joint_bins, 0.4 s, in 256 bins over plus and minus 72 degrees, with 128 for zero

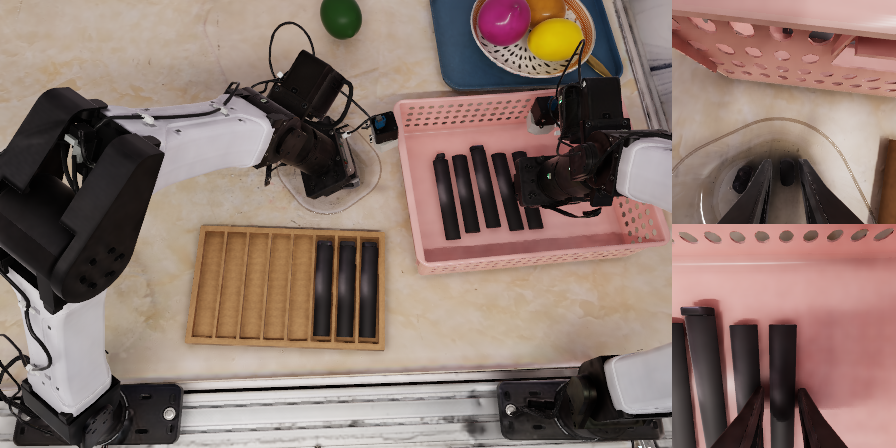R joints 3 94 45 -24 -1 -2, 317 -291 17, 30 2 -95, 8 -100 1, 31. L joints -37 120 74 -19 21 35, 341 -17 16, 11 -52 -85, -97 -23 1, 23. Camera -5 16 710, 36 -2 -93, -1 -100 1

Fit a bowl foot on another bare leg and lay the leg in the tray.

128 128 128 128 127 128 0 128 128 127 129 128 128 0
